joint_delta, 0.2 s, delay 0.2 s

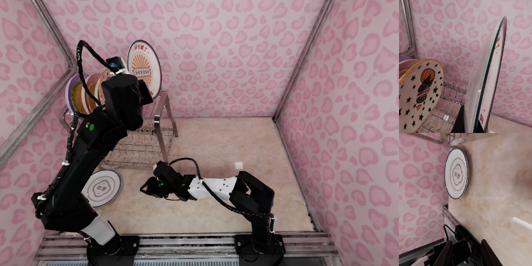R joints 64 105 67 5 -15 70, 188 177 140, 11 83 -54, 10 -55 -83, 32. L joints -43 94 130 -44 -55 -17, 372 151 552, 97 22 -10, 23 -96 17, 6. Camera -122 -60 890, 64 0 -77, -1 -100 -1

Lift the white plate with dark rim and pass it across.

R545624606475577582499 L568522557418534566494
